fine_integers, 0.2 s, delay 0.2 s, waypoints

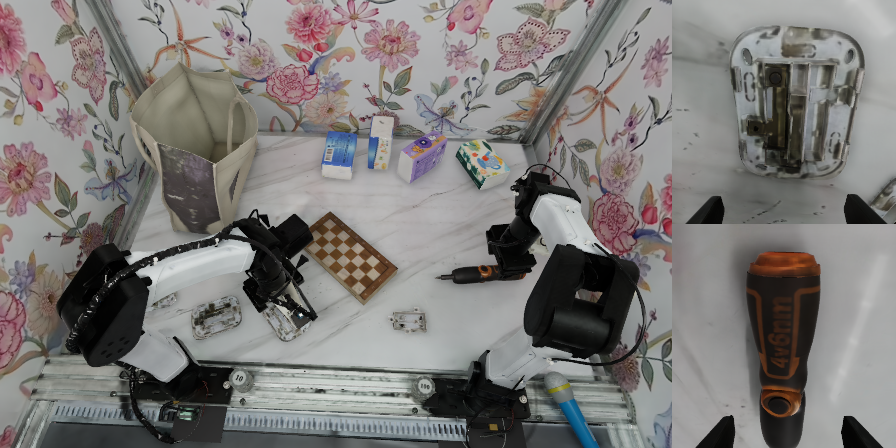R 276 -371 82, 2 0 -100, -99 -15 -1, 62. L 183 127 60, 2 -2 -100, -65 76 -3, 68. Camera -150 -14 859, 55 2 -83, 4 -100 0
27608,-37123,8250,-23752,20413,-184,6158,18328,12672,5954,-10937,29337,-478,6826

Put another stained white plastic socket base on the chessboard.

27620,-37165,8211,-23810,20503,-72,6202,17944,12830,5253,-10341,29609,119,6870
